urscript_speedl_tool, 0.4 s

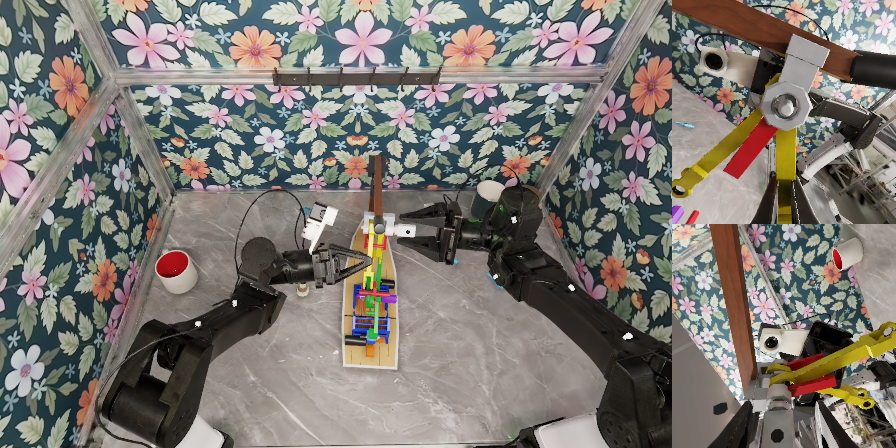R 129 562 442, -99 2 13, -3 90 -43, 45. L 51 596 396, 99 -12 3, -7 -71 -71, 11. Camera 900, 0 78 63, 100 0 0

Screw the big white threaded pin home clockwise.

speedl(in_tool([0.001, 0.000, -0.002, 0.00, -0.01, -0.69]), a=5) # right
rq_move(132) # right
speedl(in_tool([0.000, 0.000, 0.000, 0.00, 0.00, 0.00]), a=5) # left
rq_move(255) # left
